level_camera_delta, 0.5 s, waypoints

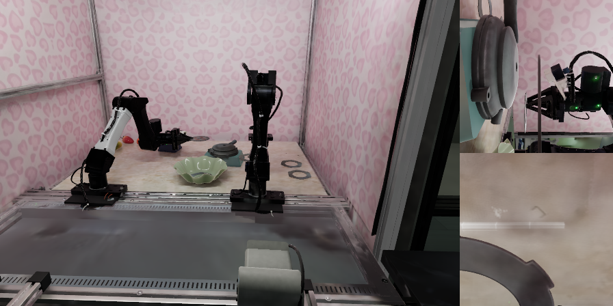R 129 435 1217, -1 100 -4, 100 1 -3, 19. L -194 423 1426, 100 -2 -7, -2 -100 2, 2. Camera 536, 0 33 94, 100 0 0

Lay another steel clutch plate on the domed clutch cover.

R500488497501504500489 L500500500500500500498
